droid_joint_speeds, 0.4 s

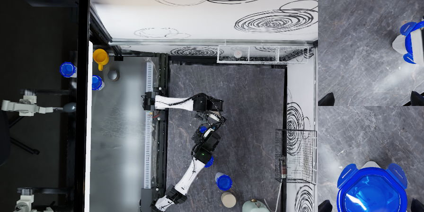R joints 58 125 123 -67 -1 -4, 265 125 164, 16 31 -94, 89 -47 -1, 93. L joints -2 76 81 -75 11 31, 275 261 235, 30 -21 -93, -58 -82 0, 94. Camera 23 256 2016, -1 2 -100, 100 2 -1

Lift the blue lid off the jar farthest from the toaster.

[0.00, 0.07, 0.05, -0.03, 0.01, 0.00, 0.00, 0.00, 0.00, 0.00, 0.00, 0.00, 0.00, 0.00]
